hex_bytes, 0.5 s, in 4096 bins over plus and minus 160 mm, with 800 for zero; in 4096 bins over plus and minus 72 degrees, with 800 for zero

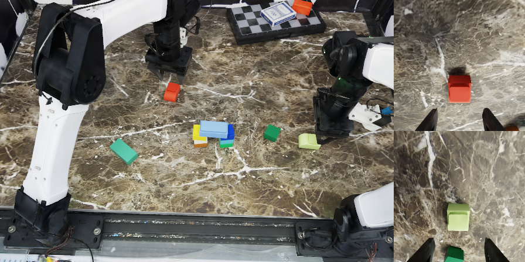R 288 620 377, 0 100 0, -13 0 -99, 54. L -67 626 540, 0 100 -1, 96 0 -28, 51. Camera 689, 0 86 52, 100 0 0

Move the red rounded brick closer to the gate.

8008008008008008006897BA7F69E88087E4800716
